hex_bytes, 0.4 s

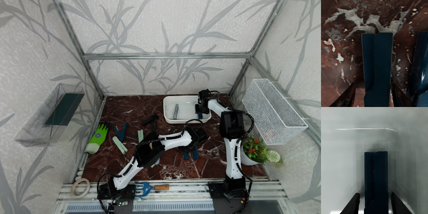R 306 859 673, -1 91 40, 100 1 0, 44. L 153 865 357, -2 99 16, 100 2 1, 53. Camera 882, -1 77 64, 100 1 0

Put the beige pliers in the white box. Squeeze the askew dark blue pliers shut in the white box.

8CE71D4A58008008007778C372F5057FD83B7E80A5
